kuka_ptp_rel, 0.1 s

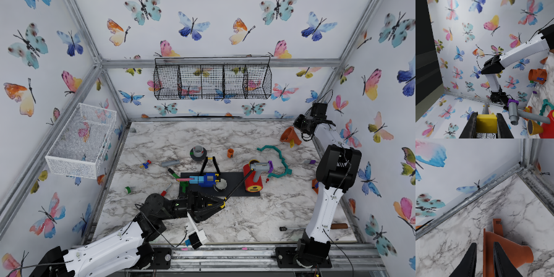R joints -13 131 111 -25 -8 24, 598 -427 124, 72 -3 -70, -41 -82 -39, 23. L joints -51 47 19 43 36 76, 101 23 304, 2 -98 21, -8 -21 -97, 22. Camera -114 60 881, 63 0 -77, -1 -100 0

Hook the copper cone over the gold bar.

R: PTP_REL {A1 0.04, A2 0.05, A3 0.03, A4 -0.17, A5 0.13, A6 -0.17}
R: GRIP(23.6)
L: GRIP(11.5)
